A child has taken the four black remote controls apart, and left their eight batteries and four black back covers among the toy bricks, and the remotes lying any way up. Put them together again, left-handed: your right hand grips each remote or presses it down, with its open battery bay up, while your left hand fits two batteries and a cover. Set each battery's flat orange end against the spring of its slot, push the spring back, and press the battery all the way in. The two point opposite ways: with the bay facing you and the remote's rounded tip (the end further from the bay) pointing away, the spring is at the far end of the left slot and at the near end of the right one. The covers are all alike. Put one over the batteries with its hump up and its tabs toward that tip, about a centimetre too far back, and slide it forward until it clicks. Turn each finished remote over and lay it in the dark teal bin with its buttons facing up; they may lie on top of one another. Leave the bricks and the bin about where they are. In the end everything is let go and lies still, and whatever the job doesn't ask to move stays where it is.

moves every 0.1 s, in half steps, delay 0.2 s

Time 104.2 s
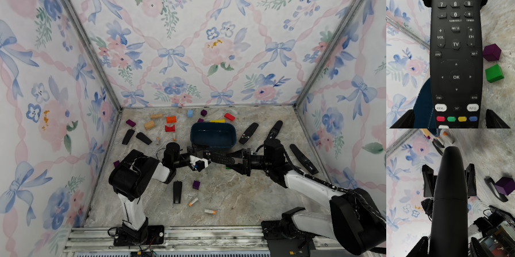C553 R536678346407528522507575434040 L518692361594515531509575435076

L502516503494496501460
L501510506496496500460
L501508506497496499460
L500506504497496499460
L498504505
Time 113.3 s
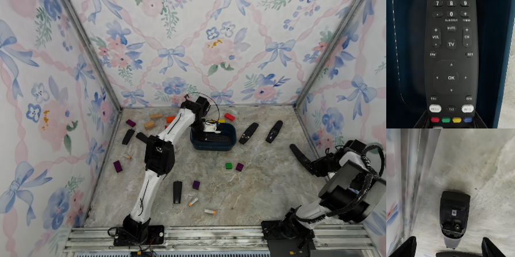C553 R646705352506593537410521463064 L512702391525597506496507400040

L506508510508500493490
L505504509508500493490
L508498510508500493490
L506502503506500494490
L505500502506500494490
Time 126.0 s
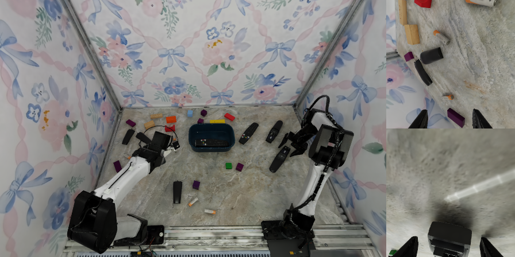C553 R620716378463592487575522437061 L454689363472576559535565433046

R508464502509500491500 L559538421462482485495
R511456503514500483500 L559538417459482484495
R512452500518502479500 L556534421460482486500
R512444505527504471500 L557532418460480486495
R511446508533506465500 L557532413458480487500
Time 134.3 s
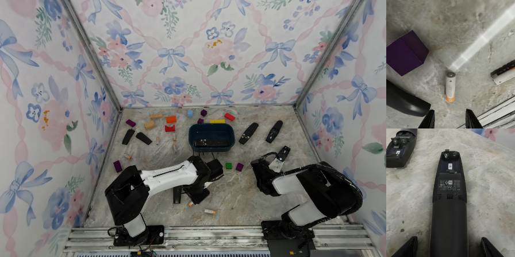C553 R601717356558549565576498435052 L501705315493600494565500424033

R499482498500500500461 L461470540520470466500
R494468497498496501461 L462464546525466459500
R488452500501492502461 L464466547524466457500
R478434501504478503490 L467470544522468458500
R469424501503464501490 L471470543521470456500
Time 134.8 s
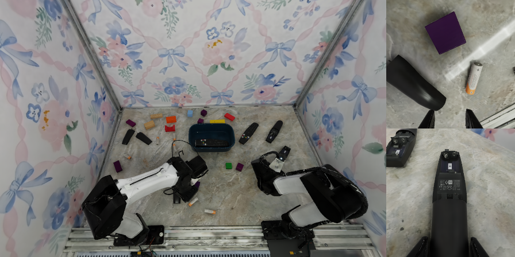C553 R601714355556551565576498435040 L489703320507600504577497436033

R459418496499452498490 L473468542520472454500
R453424490497446495490 L476466543522474453500
R464456488491458491490 L492470534519484464500
R457460489491456491490 L492470534521486463500
R449452490492452490490 L486468537523484462500
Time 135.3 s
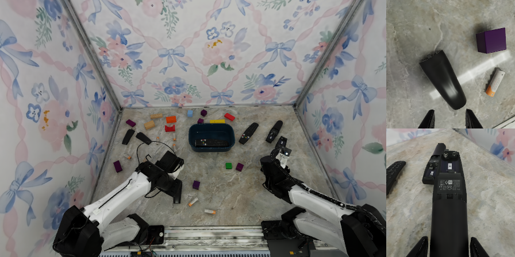C553 R596698356540548578588504452040 L479700325523596516588487454033

R454450496498460497490 L487470535519486469500
R444434499504458500490 L486462537524488466500
R438436496503454498490 L485460543525488463500
R447450495502462499490 L485468536522490469500
R440440495505458502490 L481460540527488467500
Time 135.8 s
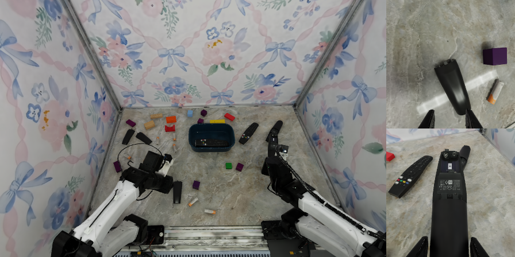C553 R589692353522551583597499474040 L472697329535590528591476465033

R432438492504454500490 L477456545531488465500
R440448495505462502490 L479462541527490471500
R434446493508460502490 L474458544528494476500
R429450491508460502490 L467456548528496480500
R434454493509462504490 L462458546525494484500
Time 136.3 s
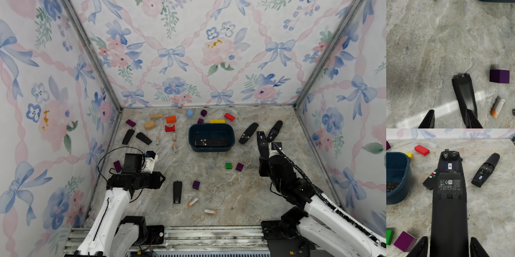C553 R580684351502553585600498498040 L464694334542581541591464478033

R424450492510458506490 L459462546524498494500
R415450490511454508490 L456464545522502502500
R427454492511462508490 L466462542521502504500
R420460492511460508490 L485464531520504503500
R414464493512456509490 L502468520519508501500
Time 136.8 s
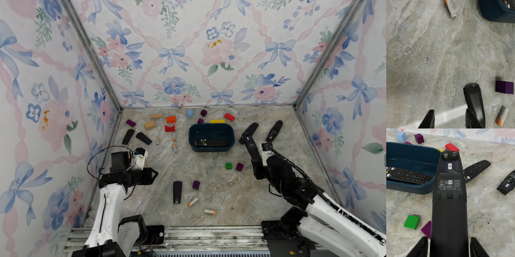C553 R568682348483554582598498522040 L454693339541578548591461484033

R397470488513448511490 L504468519518506499500
R389470491514444513490 L504468519518506499500
R389478491517442514490 L504468519518506499500
R391488490517442514490 L503470517515504498500
R395498488517442518490 L502478515513502499500
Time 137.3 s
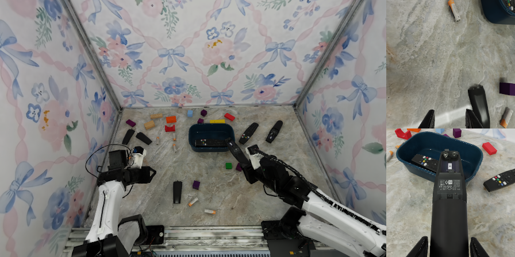C553 R554684345463557573588498547040 L453692341541577548591463483033

R395512485516442516490 L499488510506502499500
R412506485516452516490 L498496505
R412504485518456520490
R410500486518458524490
R413506487518460524490 L497504499
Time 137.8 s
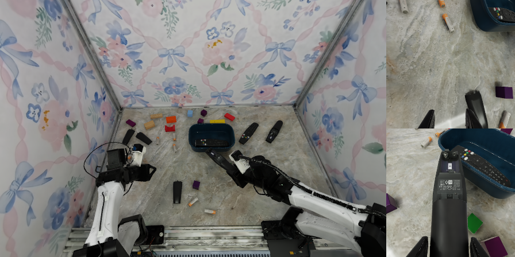C553 R540693342443559558571500570040 L453688343543574553590463478033

R422516491517466523490
R428520494519474522490
R444498499521482521490
R452492499521488521490
R456486504519490522490
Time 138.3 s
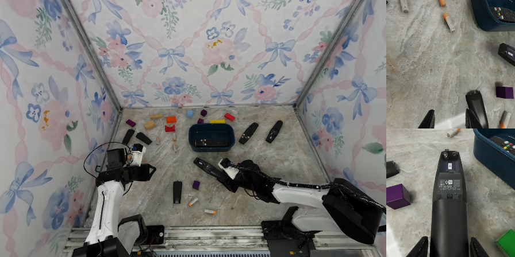C553 R530707340433559546558502582040 L453689343542574552590463478033

R463486504517492518490
R473490501513494516490
R477484499513496516490
R478484501513496516490
R479488500512496514490
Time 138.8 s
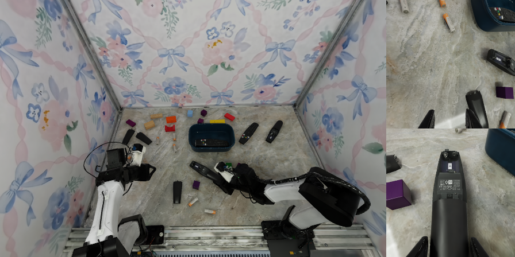C553 R526712340430556545555501584040 L453689343542574552590463478033

R482490501511496512490
R482492501512496514490
R484492500510496515490
R486492499510496513490
R489492497509496511490
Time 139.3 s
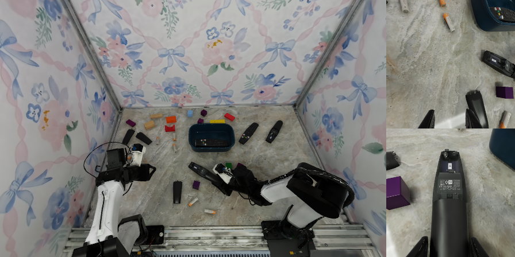C553 R525715340429554545554500584040 L453689343542574552590463479033

R492494498507498508490
R493500499506498506490
R493504499505500504490
R495504498505498504490
R495502496
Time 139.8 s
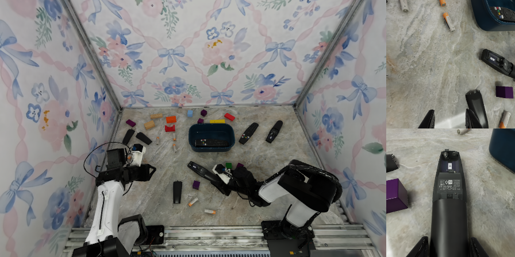C553 R524716341428551547554500584040 L453689343543574552590463479033

R497502495
R499500494
R499500494
R499500494
R499500494
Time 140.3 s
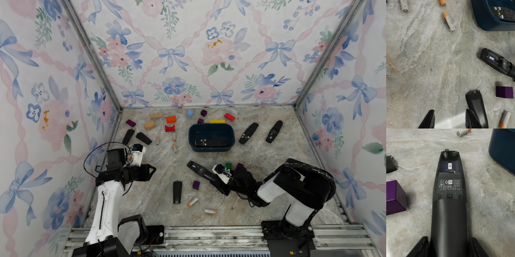C553 R523717341427550547555500584040 L453689343543574552590463479033

R499500494
R499500494
R500500496
hold
hold
hold
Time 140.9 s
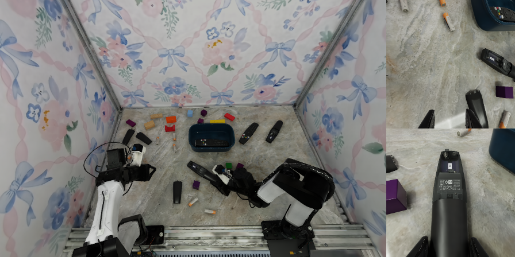C553 R523717341427549548555499584040 L453689343543574552590463479033

L502508492497502515500
L504518486493504529500
L522522474490512540500
L533520468490516544500
L540518464490518544500
L540518464490518544500
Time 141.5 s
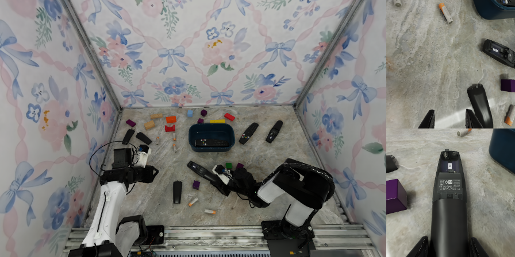C553 R523717341427549548554499584040 L457691340538580547592473472033

L541518463490518544500
L542518465489516543500
L542520465489516543500
L542522465489516543500
L543522462489516543500
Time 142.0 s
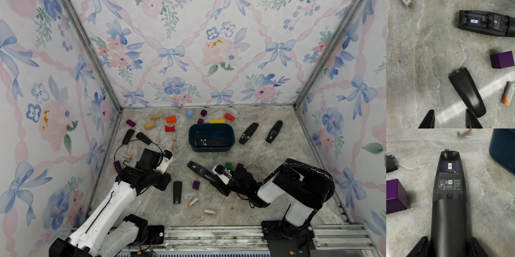C553 R523717341427549548554499584040 L474693331526591533585494448033

L543520462491518542500
L546516463493518541500
L548516462493518541500
L525512475497508531500
L521514477500504525500
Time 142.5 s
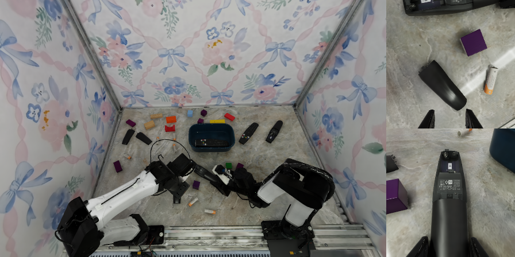C553 R523717340427549547554499584040 L487696324512597521573506432033

L519514476503502521500
L528516473500504521500
L528516476501502518500
L516518484502498512500
L508518489503496510500
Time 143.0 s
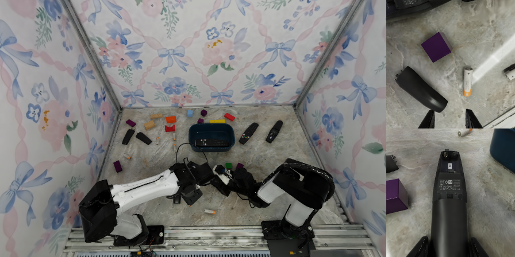C553 R523717340427549547554499584040 L498699317502599516564511424033

L502520492505496509500
L504518495504496507500
L503516498506496506500
L502518499505496504500
L499518498505496504500
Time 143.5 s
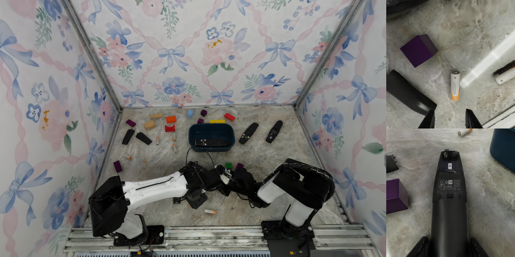C553 R523717340427549547554499584040 L500702315500599515564512424033

L497522495503496505500
L493520495501496506500
L488520495501498506500
L485516494502498508500
L484516493502498508500
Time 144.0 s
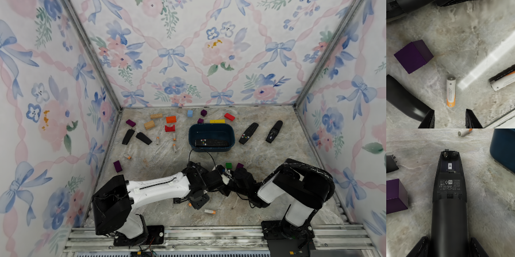C553 R523717340427549547554499584040 L503703315501599515564511424033

L484514493500498509500
L484514493500498509500
L485512497501498506500
L487508498501498506500
L492502502
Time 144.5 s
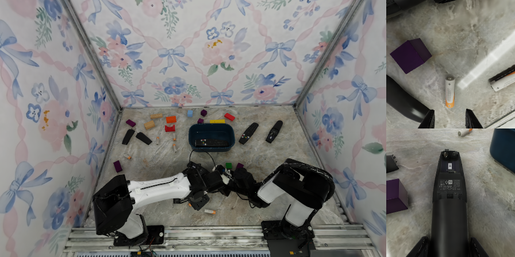C553 R523717340427549547554499584040 L502705314500599515564512424033

L497498504
hold
hold
hold
hold
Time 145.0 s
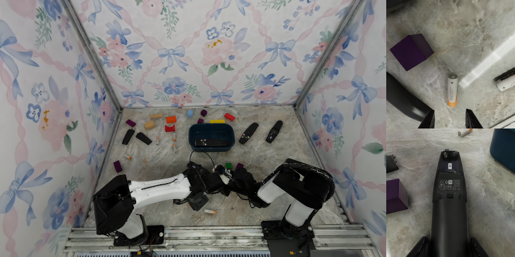C553 R523717340427549547554499584040 L501706314498599516565513425033

hold
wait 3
L505516504501500497500
L506530506
L506540506503502496500
L504532503
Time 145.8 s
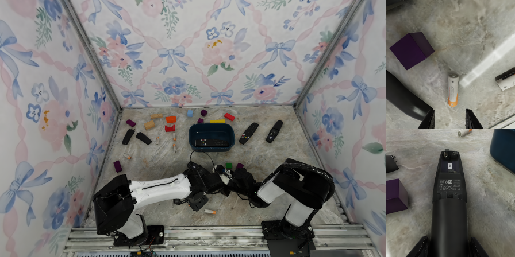C553 R523717340427549547554499584040 L501707314497599516565514425033

L502528503
L503524505
L499528503
L497528504
L497526504
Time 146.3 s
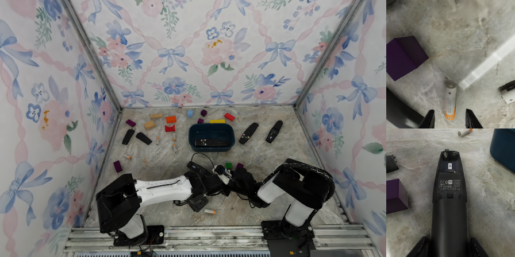C553 R523717340427549547554499584040 L501711314498599516565514425033

L497526504
L496524505
L497518504
L498512505
L498508505
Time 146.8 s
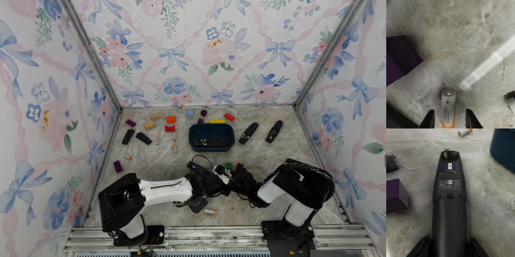C553 R523717340427549547554499584040 L501715314498599516564513425033

L496508505
L495508503
L495508503
L495508503
L497504502
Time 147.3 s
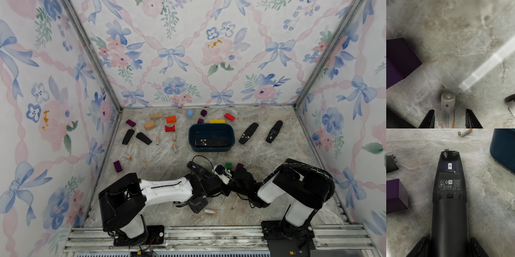C553 R523717340427549547554499584040 L501716315499599516564513425033

hold
hold
hold
L500500500499500503467
L500500500499500503467
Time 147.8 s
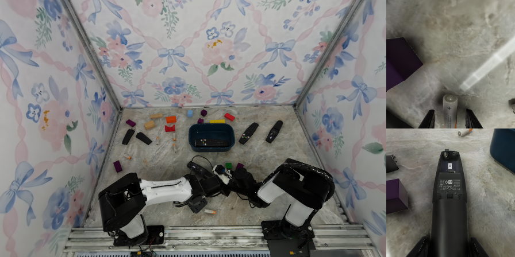C553 R523717340427549547554499584040 L501716315499599517564514424033

L500500500499500503487
L500498500500500500488
L500498500500500500488
L496488500
L494476501
L483460510503492501490
L476444518505486497490
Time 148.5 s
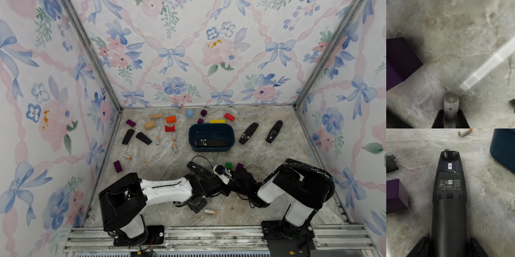C553 R523717340427549547554499584040 L500716315498599516564514424013

L472434527513472490490
L466434530517460489490
L461440533518452488490
L458446535518446488490
L457450538519444485490
